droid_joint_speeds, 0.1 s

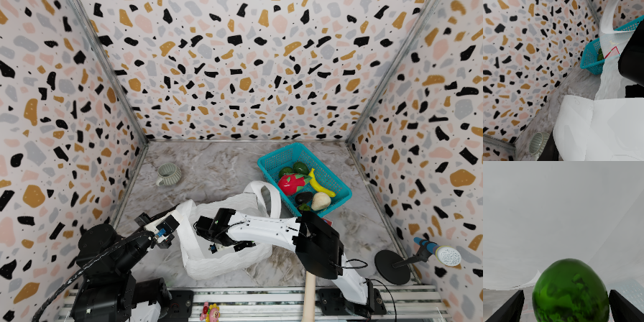R joints 69 130 102 -75 26 -40, 208 30 52, 33 -33 -88, 90 39 19, 84. L joints 10 18 37 -33 43 46, 189 223 302, 82 -54 -17, -53 -62 -59, 7. Camera -54 60 794, 64 -2 -77, -1 -100 1

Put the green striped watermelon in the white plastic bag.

[0.00, -0.02, -0.01, 0.00, 0.00, 0.00, 0.19, 0.00, 0.00, 0.00, 0.00, 0.00, 0.00, 1.00]
